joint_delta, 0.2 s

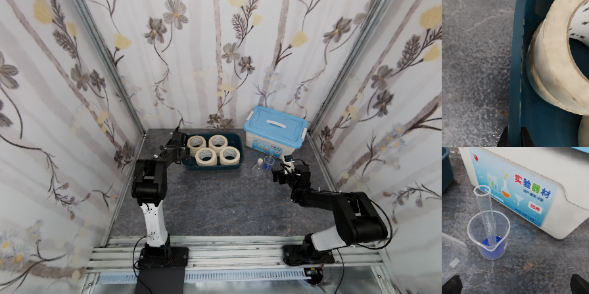R joints 5 86 24 34 -3 -6, 384 -264 97, 88 12 -46, 17 -98 8, 95. L joints -4 118 81 -20 -2 -9, 506 272 64, 55 0 -84, 5 -100 3, 9. Camera -125 72 903, 63 -2 -77, -2 -100 0

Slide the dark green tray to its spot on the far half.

L482484482505476489491
